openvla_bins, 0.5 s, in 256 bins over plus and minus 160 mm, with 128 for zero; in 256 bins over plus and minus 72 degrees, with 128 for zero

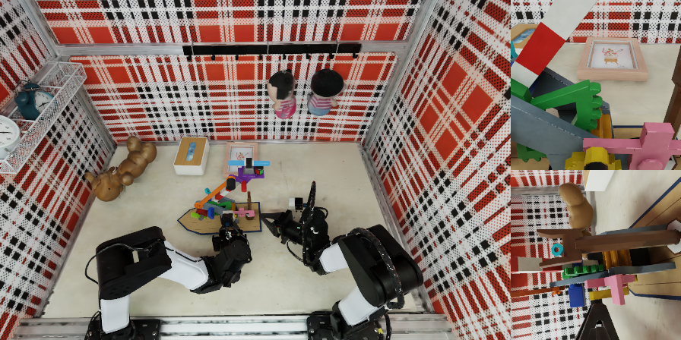R 27 151 860, -81 -28 51, 18 71 68, 0. L -80 166 873, -5 -64 76, 100 -4 3, 13. Camera 879, -1 -64 -77

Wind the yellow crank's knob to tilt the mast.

128 128 128 128 128 128 0 134 128 129 128 128 128 29
